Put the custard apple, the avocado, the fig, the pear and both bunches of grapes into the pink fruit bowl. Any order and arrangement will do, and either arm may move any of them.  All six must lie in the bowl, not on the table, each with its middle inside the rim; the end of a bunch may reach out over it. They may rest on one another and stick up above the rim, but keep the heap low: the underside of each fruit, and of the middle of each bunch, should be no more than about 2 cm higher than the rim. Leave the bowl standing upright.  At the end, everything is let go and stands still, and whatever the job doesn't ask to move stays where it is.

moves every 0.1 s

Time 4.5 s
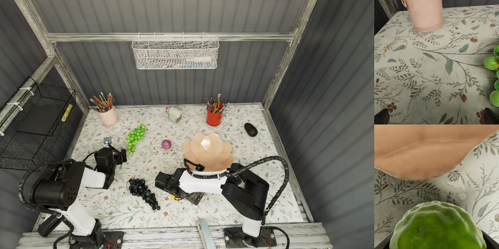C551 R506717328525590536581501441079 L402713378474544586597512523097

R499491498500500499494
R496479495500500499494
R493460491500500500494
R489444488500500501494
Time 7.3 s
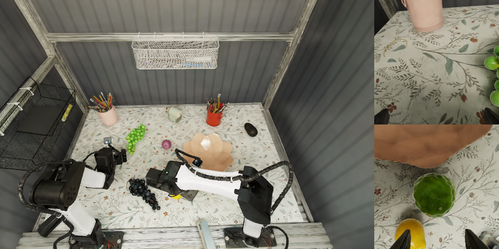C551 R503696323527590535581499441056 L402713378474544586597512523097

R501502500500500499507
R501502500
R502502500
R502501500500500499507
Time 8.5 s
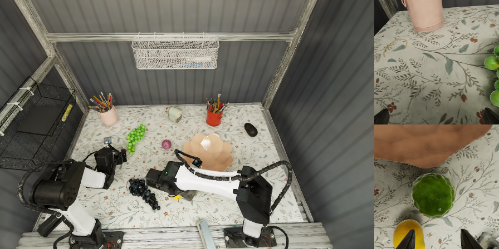C551 R504697323528590535581498441046 L402713378474544586597512523097

R500499500500500500507
hold
hold
R500498500500500500507
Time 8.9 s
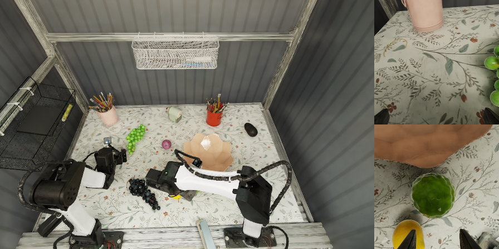C551 R504697323528590535581498441044 L402713378474544586597512523097

hold
hold
R499498501500500501507
R499498501
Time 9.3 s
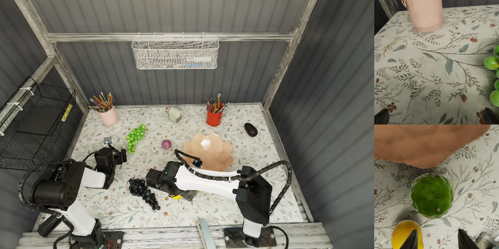C551 R504697323528589535581497441041 L402713378474544586597512523097

R499498501
R498498500500500501507
R498498500
R499499500
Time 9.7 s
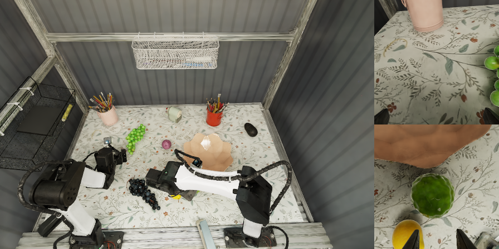C551 R504697323528589535581498441037 L402713378474544586597512523097

R500499500500500501507
hold
hold
R500500500500500500507
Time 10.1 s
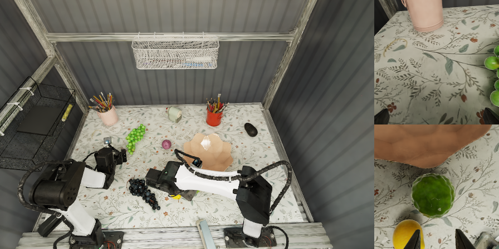C551 R504697323528590535581498441034 L402713378474544586597512523097

hold
hold
R500500500500500500507
hold
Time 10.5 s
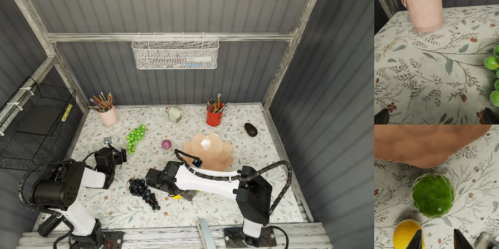C551 R504697323528590535581498441031 L402713378474544586597512523097

hold
R500500500500500500507
hold
hold
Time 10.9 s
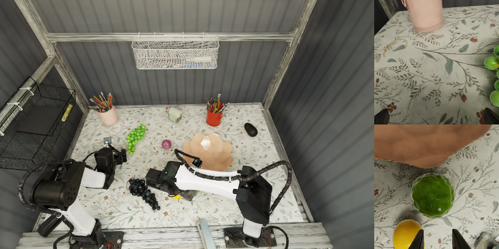C551 R504697323528590535581498441028 L402713378474544586597512523097

R500500500500500500507
hold
hold
R500500500500500500507
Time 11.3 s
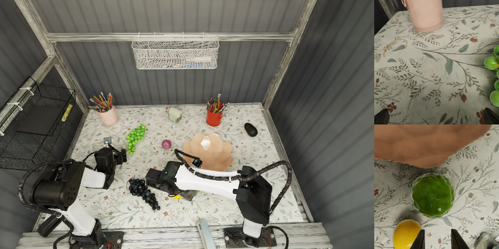C551 R504697323528590535581498441025 L402713378474544586597512523097

hold
hold
R500500500500500500507
hold
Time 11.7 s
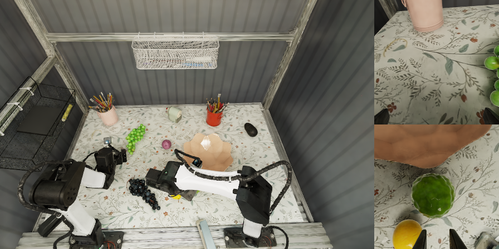C551 R504697323528590535581498441022 L402713378474544586597512523097

hold
R500500500500500500507
hold
hold
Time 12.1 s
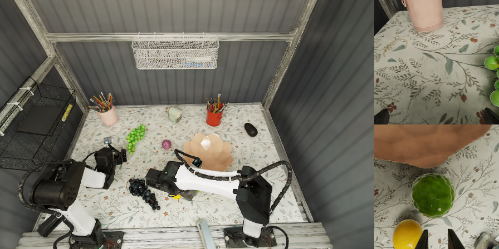C551 R504697323528590535581498441019 L402713378474544586597512523097

R500500500500500500507
hold
hold
R500500500500500500507
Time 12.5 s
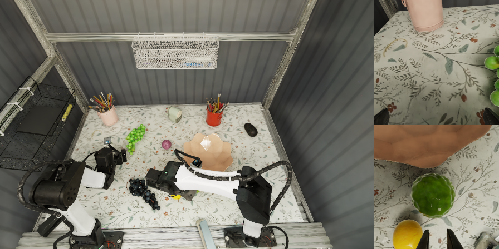C551 R504697323528590535581498441016 L402713378474544586597512523097

hold
hold
R500500500500500500507
hold
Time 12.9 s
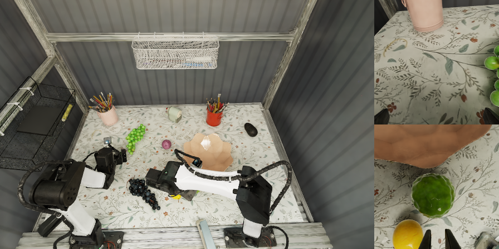C551 R504697323528590535581498441013 L402713378474544586597512523097

hold
R500500499500500500507
hold
hold
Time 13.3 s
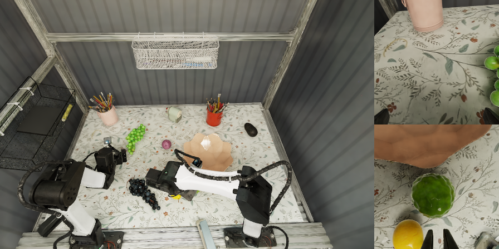C551 R504697323528590535581498441010 L402713378474544586597512523097

R500500500500500500507
hold
hold
R500500500500500500507
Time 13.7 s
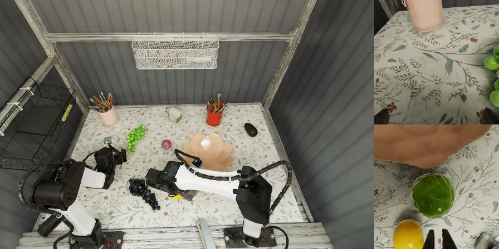C551 R504697323528590535581498441007 L402713378474544586597512523097

hold
hold
R500500500500500500507
hold
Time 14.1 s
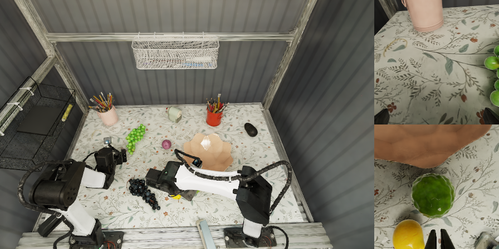C551 R504697323528590535581498441003 L402713378474544586597512523097

hold
R500500500500500500507
hold
hold
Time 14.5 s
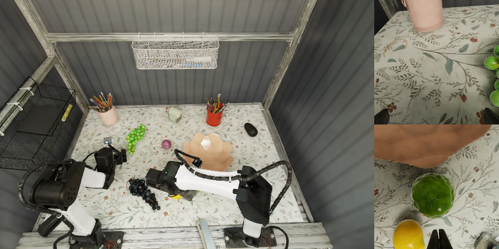C551 R504697323528590535581498441001 L402713378474544586597512523097

R500500500500500500507
hold
R500500500500500500540
R500500500500500500540
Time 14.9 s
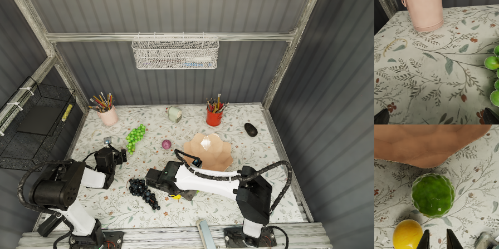C551 R504697323528590535581498441028 L402713378474544586597512523097

R500500500500500500540
R500500500500500500540
R500500500500500500540
R500500500500500500529
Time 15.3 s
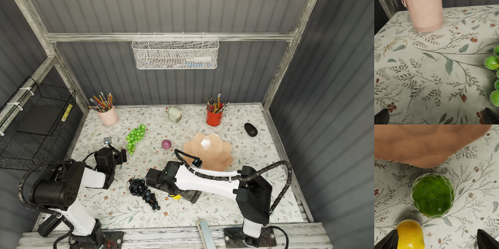C551 R504697323528590535581498441082 L402713378474544586597512523097

R500500500500500500513
R500500500500500500505
hold
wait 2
R503509507
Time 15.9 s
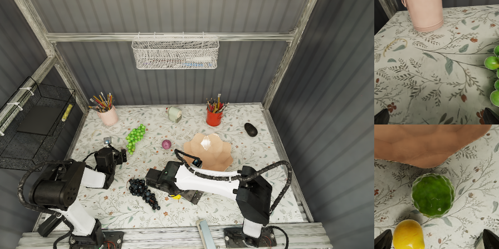C551 R504697323528590535581498441094 L402713378474544586597512523097

R507518513
R510533519
R512543522501499501500
R507544519501498502500
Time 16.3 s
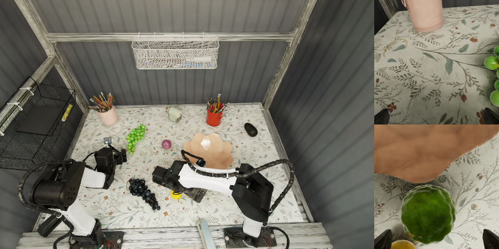C551 R508706327530590533579496439094 L402713378474544586597512523097

R502542516502497502500
R497534514502497503495
R497531512502497501495
R498522509502498500493
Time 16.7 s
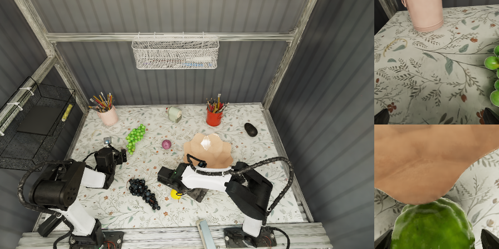C551 R509715330526590534580499440090 L402713378474544586597512523097

R499515506501498500493
R500510505501498499493
R502508504501499498493
R503508503500499498493
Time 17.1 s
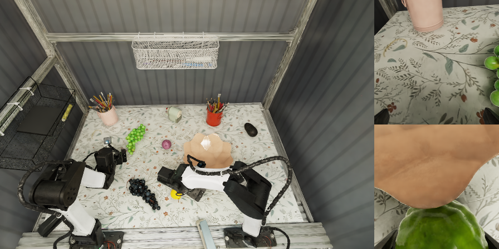C551 R508716331525590535581501441080 L402713378474544586597512523097

R504508502500499497493
R504507501500499497493
R503504501500500498493
R502502501500500499493
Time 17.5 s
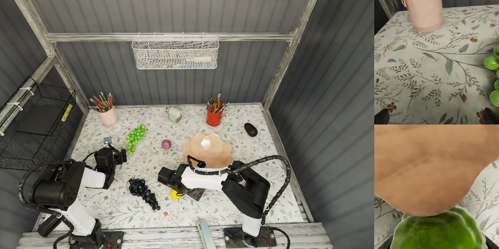C551 R509717331526590535581499441073 L402713378474544586597512523097

R502502500500500499493
R502502500500500499495
R501502500500500499495
R501502499500500499506
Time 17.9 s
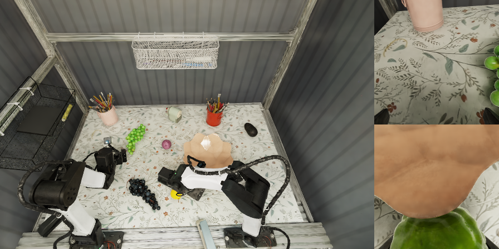C551 R509717332527590535581499441072 L402713378474544586597512523097

R501502499
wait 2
R498490496
R497480494
R492461491
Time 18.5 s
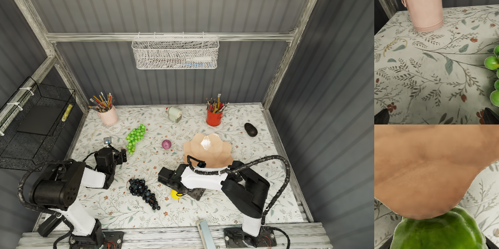C551 R510716331529589535581497441072 L402713378474544586597512523097

R488444488
R485436487501501503500
R490437485501501503500
R499454487
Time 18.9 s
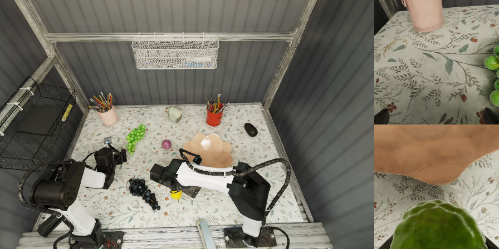C551 R504702329528589536582498442072 L402713378474544586597512523097

R503470489
R503481492
R500483494500501503500
R497483495501501505500
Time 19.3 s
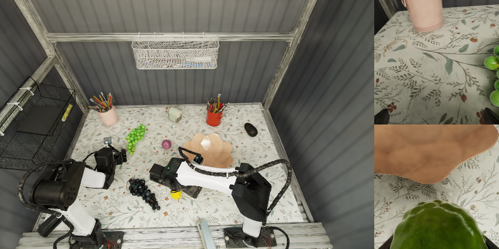C551 R506699328530589535581495442072 L402713378474544586597512523097

R496485496501501505500
R496489497501501504500
R497496498
R499501499
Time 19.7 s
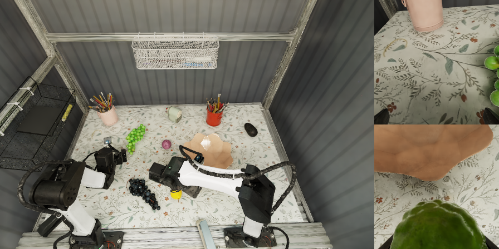C551 R505696327527589536581499441072 L402713378474544586597512523097

R499502500
R499502500
R499502501
R499502501
R499502501
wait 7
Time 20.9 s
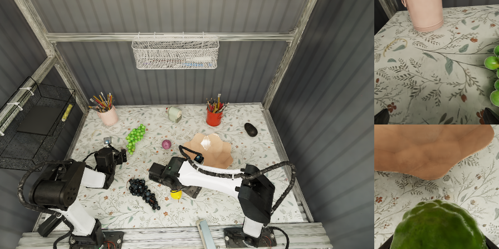C551 R505696327527590535580499441072 L402713378474544586597512523097

hold
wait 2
R506499509498497501500
R511499518497494502500
R520498533493488504500
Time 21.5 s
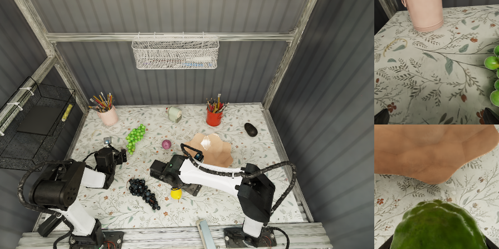C551 R506697330526590534582498442072 L402713378474544586597512523097

R529496544491483506500
R534493554489476509500
R534493559488470510500
R529504558488466511500
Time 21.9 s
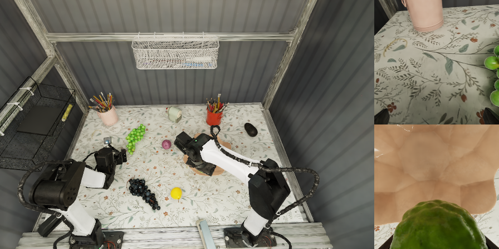C551 R520696348516596524588497452072 L402713378474544586597512523097

R523513556488463512500
R509526544490464513500
R500538533491466512500
R492539518495474510500
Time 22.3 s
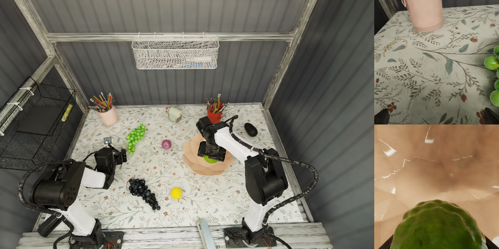C551 R528705362503599513597500476072 L402713378474544586597512523097

R489538509498480509500
R491532504500487507500
R493525504501492506500
R494515506503496505500
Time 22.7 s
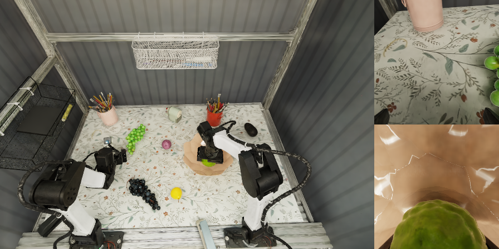C551 R526715362497599510599504488072 L402713378474544586597512523097

R496508506503498504500
R497504504502498503514
R498503503502498503513
R498503502501499502509
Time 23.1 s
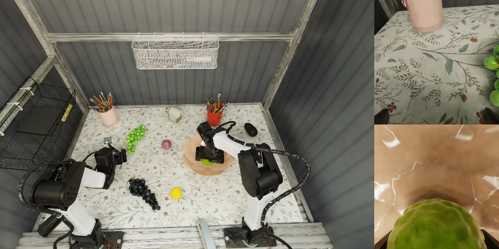C551 R526715363497599512599505489084 L402713378474544586597512523097

R499503501
R499502500
R500502499
hold
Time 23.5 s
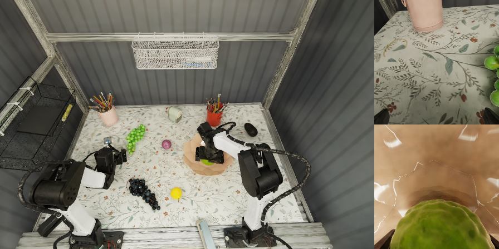C551 R525716363495599512599506489084 L402713378474544586597512523097

hold
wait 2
R501489500
R501478499
R502458498
